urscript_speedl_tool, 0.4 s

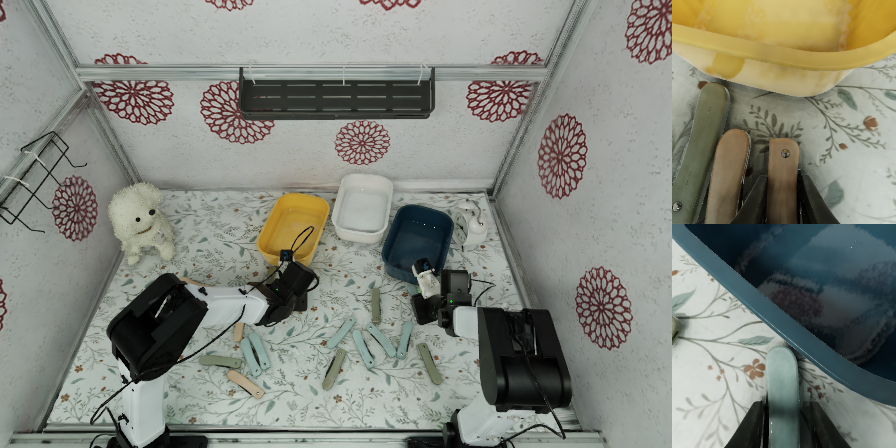R 215 880 479, -22 77 60, 94 0 34, 36. L -123 880 505, 0 77 63, 100 0 -1, 22. Camera 893, 0 77 64, 100 0 0

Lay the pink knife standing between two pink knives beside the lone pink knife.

speedl(in_tool([0.000, 0.000, 0.000, 0.00, 0.00, 0.00]), a=5) # right
rq_move(156) # right
speedl(in_tool([0.001, 0.001, 0.001, 0.00, 0.00, 0.00]), a=5) # left
rq_move(255) # left
